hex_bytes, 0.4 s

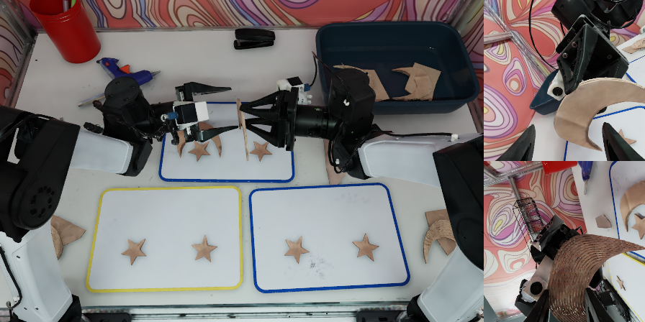R 6 552 368, -98 11 18, 6 96 -28, 36. L -33 567 395, 98 0 19, 16 56 -81, 67. Camera 718, -1 89 45, 100 1 0

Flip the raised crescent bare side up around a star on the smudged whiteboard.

8008008008018007F4BC77FD7F58788107F57F74FA
